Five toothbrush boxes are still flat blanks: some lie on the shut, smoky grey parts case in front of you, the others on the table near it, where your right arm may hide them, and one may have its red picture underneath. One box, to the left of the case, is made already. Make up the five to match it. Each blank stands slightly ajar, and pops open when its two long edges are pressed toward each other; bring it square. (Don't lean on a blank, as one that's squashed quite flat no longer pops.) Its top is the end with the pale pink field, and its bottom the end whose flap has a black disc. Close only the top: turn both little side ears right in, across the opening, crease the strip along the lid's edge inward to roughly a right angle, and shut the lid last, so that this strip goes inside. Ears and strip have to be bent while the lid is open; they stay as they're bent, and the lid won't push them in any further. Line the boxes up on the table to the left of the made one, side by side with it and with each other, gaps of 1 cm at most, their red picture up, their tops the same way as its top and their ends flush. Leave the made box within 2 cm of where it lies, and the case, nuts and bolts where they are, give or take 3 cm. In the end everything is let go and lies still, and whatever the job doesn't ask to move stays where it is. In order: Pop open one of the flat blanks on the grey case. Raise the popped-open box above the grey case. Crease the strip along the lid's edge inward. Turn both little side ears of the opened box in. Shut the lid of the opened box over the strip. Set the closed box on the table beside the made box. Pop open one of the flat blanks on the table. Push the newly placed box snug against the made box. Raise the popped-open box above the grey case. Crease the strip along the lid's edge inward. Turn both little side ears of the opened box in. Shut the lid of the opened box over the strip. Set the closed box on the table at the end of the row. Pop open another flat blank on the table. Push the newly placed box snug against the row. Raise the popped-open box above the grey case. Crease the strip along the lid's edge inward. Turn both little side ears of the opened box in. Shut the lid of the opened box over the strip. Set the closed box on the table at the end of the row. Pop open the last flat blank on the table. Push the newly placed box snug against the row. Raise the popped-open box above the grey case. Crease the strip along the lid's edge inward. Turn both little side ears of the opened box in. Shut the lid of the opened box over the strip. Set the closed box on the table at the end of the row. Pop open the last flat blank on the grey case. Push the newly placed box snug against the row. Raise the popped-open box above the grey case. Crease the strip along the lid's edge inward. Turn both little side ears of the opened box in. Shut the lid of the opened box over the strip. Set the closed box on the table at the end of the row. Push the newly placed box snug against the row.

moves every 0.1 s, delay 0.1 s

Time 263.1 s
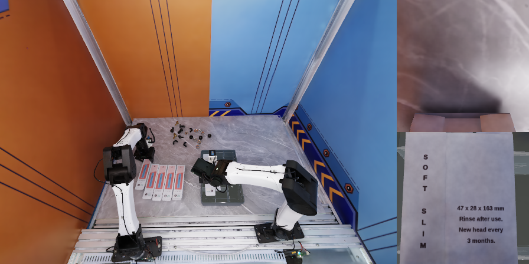C547 R513689350501583556600498501094 L418708380502600493600498496048

R496512504 L499499502
R497512503 L499499502
R497512503 L499499502
R496512503 L499499502
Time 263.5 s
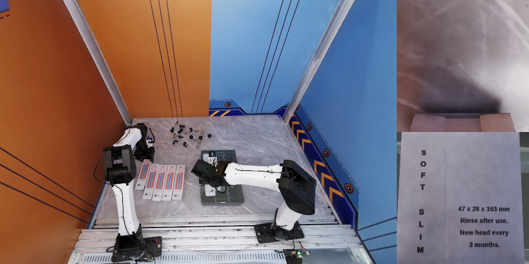C547 R512692350501583556600498502094 L418708380502600493600498496048

R497513503 L499499502
R497511502 L499499502
R497507502 L499499502
R497504503
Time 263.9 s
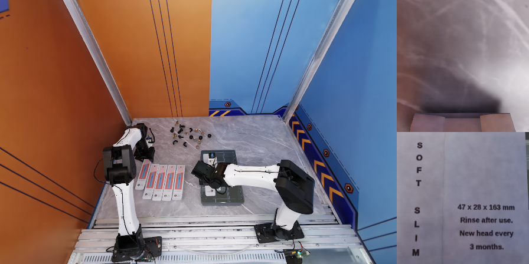C547 R512694350501583556600498502094 L418708380502600494600498496048

R497504502
R498504502
R498505502
R498504502
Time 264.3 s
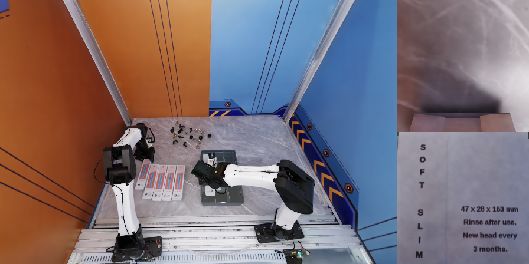C547 R512694350500583556600499502094 L418708380502600494600498496048

R500504501
R501503499
R502503499
R502503498
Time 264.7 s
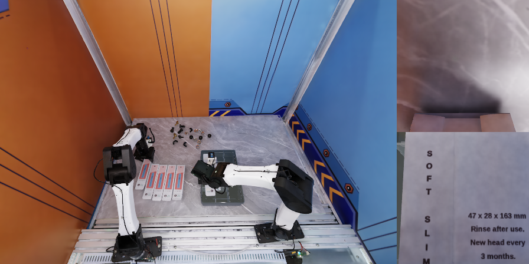C547 R511694351499582557600500501094 L418708380502600494600498496048

R502503498
R502503498
R502503498
R502502499499500500490 L500501501500500500519
R502502499499500502490 L500502501500500500519
R502502499499500501494 L500502508500500500515
R503502499 L501502516
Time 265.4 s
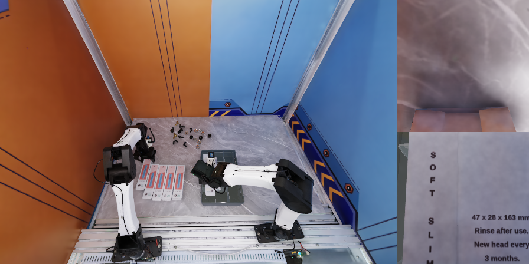C547 R510695351498582557600501502085 L418708381502600494600498496065

R504502498 L501502519
R504502498 L502506513497500500500
R504502498 L504508505495500500500
R504502497 L504508499494500500500
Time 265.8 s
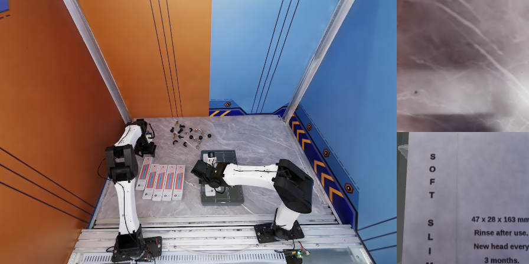C547 R511695352498582557600501502085 L417707389501600499600499497065

R504502497 L505507499494501500500
R503502497 L505506499495501500500
R504503497 L505506501495501500500
R504503497 L504507500495501500500
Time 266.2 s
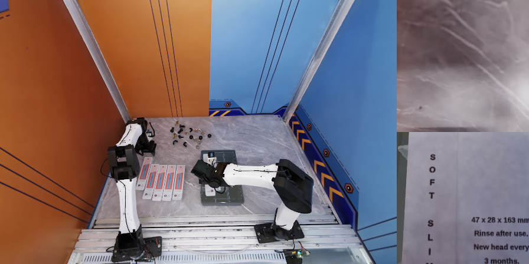C547 R511695352498582557600501502085 L417706391501600498600499497065

R504502497 L504507501495501500500
R504502497 L505508498495501500500
R504502497 L505508495495501500500
R504502497 L505507493495501500500
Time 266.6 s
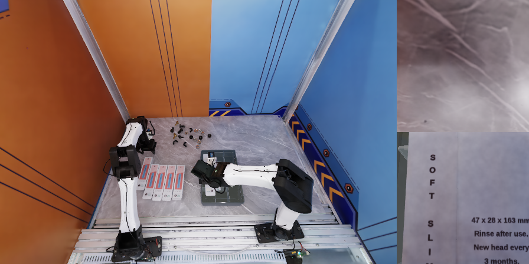C547 R511695352498582557600501502085 L417706394501600498600499497065

R504502497 L504507493496501500500
R503502497 L504507494496501500500
R504502497 L504508495496501500500
R504502497 L504508495496501500500
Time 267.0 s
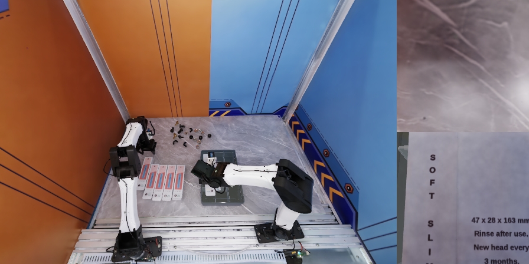C547 R511695352498582557600501502085 L417706393501600497600499497065

R504502497 L503506496
R504502497 L503502498
R504502497 L501498500
R504502497 L500498500
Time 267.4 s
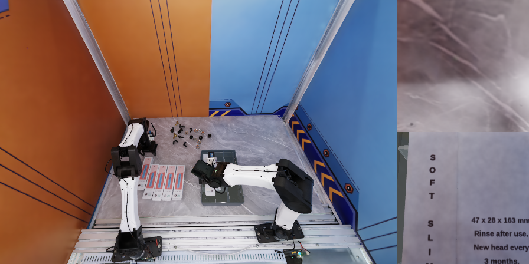C547 R511695352498582557600501502085 L418709392501600493600498496065

R504502497 L499498500
R504502497 L499498501
R504503497 L499498501
R504502497 L500498501
R504502497 L500498501
R504502497
R504502497
R504503497
R504502497
R504502497
R504502497
R503502498498500500475 L499499500501499500461
R502502498498500500475 L498499500501499500461
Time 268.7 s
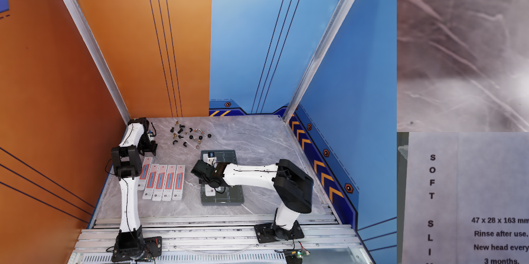C547 R511695352498582557600501502079 L418708392501600493600499496058

R502502497498500500486 L498499500500500500477
R501501497499500500487
R501501498499500500487 L500499495
R501501498499500501487 L500499490
R501501498 L499499483
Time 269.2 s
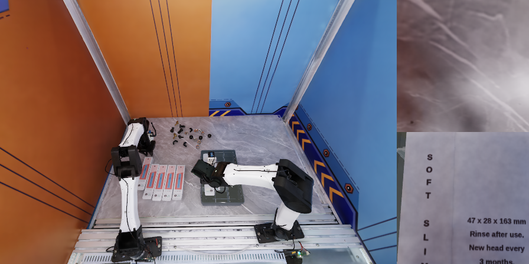C547 R511695352498582557600501502073 L418709391501600492600498496027

R501501498 L499492482503501500500
R502501498 L498488483504502500500
R502501498 L498489487505502500500
R502501498 L497491492505502500500
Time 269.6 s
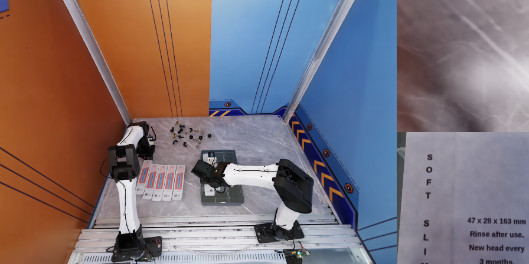C547 R511695352498582557600501502073 L418709384501599490600498496027

R501501498 L496493496505501500500
R501501498 L496494496504501500500
R501501498 L496495494
R501501498 L496495491
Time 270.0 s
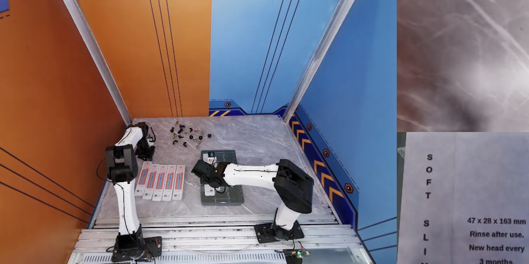C547 R511695352498582557600501502073 L419709382501600493600498495027

R501501498 L496495489
R501501498 L497495489
R501501498 L497496491
R501501498 L497497493
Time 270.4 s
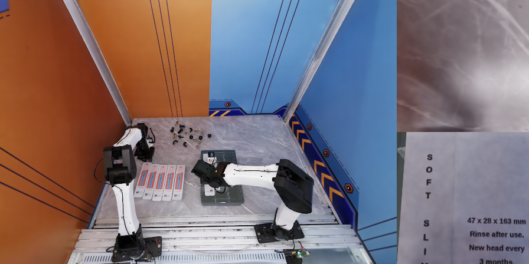C547 R511695352498582557600501502073 L419708380501600494600499495027

R501501498 L496497495
R501501498 L496497495
R501501498 L496497495
R501501498 L497497496
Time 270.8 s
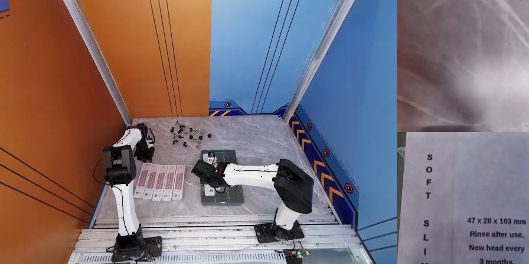C547 R511695352498582557600501502073 L418708379501600494600499495027

R501501498 L498498498
R501501498
R501501498
R501501498
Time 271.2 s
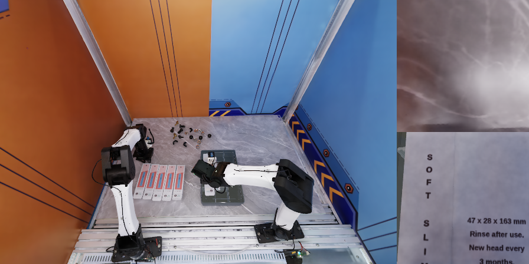C547 R511695352498582557600501502073 L417707378501600494600498495027

R501501498
R501501498 L500498498
R501501498 L500497496
R501501498 L500497497
R501501498
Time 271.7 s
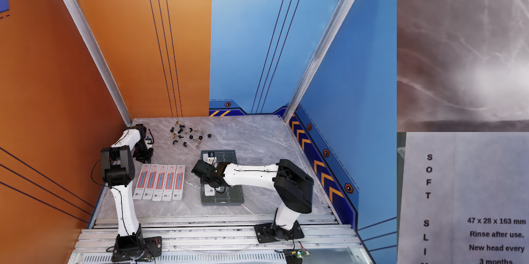C547 R511695352498582557600501502073 L418707377501600494600498494027

R501501498
R501501498
R501501498
R501501498
R501501498
R501501498
R501501498 L500497507500500500473
R501501498 L501493513500500500473
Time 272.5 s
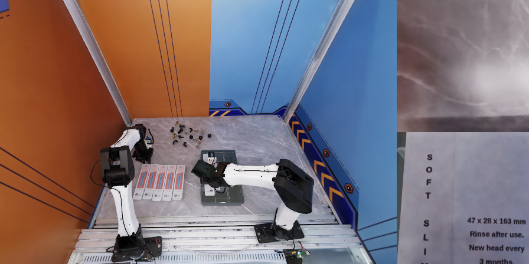C547 R511695352498582557600501502073 L417706377501600494600498494019

R501501498 L501478514500500500489
R501501498 L501469511
R501501498 L508464499495500498500
R501501498 L514460491493500497500
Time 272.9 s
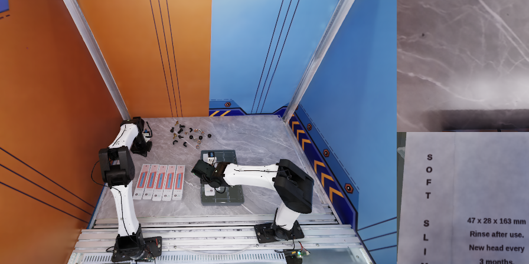C547 R511695352498582557600501502073 L417695384501600501600500494000

R501501498 L529473486492499494500
R501501498 L541487485492499491500
R501501498 L552498486492498489500
R501501498 L543500490494498490500
